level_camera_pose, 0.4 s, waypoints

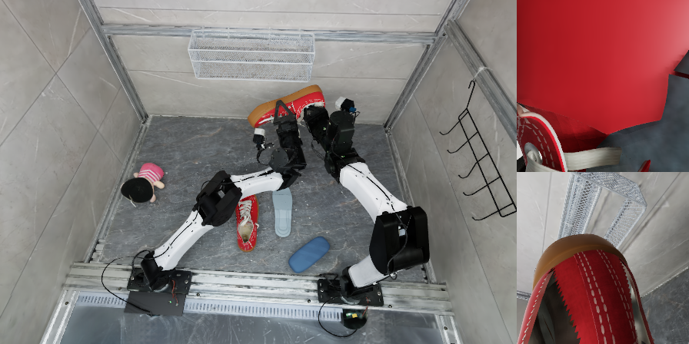R 155 597 642, -33 6 94, 38 92 8, 6. L 75 614 655, -24 -38 89, -21 -88 -43, 86. Camera 938, 0 83 56, 100 0 0
R539649411467506594538592508006 L519654414476462589479412457086

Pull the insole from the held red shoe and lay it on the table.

R539646409469504595540591509000 L519654414477462590481411458045
